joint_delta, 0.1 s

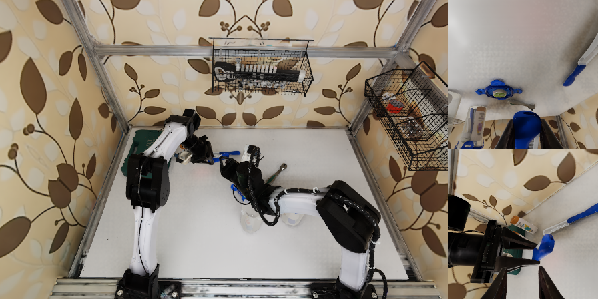R joints 48 111 63 33 19 60, 404 68 174, 85 47 -24, 10 -60 -79, 32. L joints -12 130 115 -65 29 -106, 454 125 116, 6 -51 -86, 100 2 6, 27. Camera -134 67 885, 64 1 -77, 1 -100 0

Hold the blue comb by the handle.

R493500497523509490501 L504462489493534490489
